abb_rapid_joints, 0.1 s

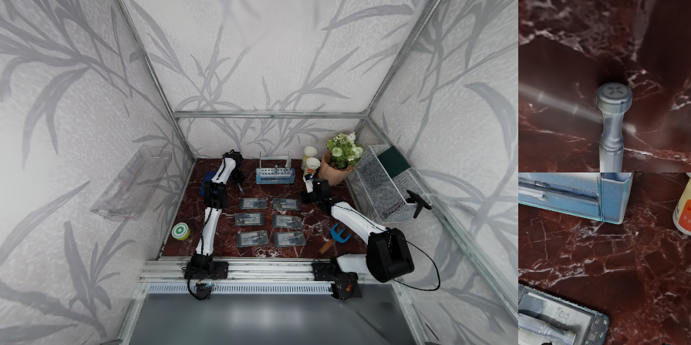R joints 15 79 46 -13 0 0, 364 -202 134, 68 19 -71, 27 -96 0, 59. L joints -11 153 146 -86 7 -39, 478 189 38, -8 -12 -99, 48 -88 6, 30. Camera -111 53 895, 63 1 -77, 1 -100 0
T_ROB_R: MoveAbsJ [14.9,79.2,46.5,-12.9,-0.3,0.0], vmax, fine, tool0;
T_ROB_R: g_MoveTo 59.4;
T_ROB_L: MoveAbsJ [-11.3,152.5,145.6,-86.1,7.2,-39.2], vmax, fine, tool0;
T_ROB_L: g_MoveTo 30.2;

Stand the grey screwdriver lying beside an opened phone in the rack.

T_ROB_R: g_MoveTo 59.6;
T_ROB_L: MoveAbsJ [-11.7,152.6,142.4,-82.6,7.1,-39.7], vmax, fine, tool0;
T_ROB_L: g_MoveTo 30.8;
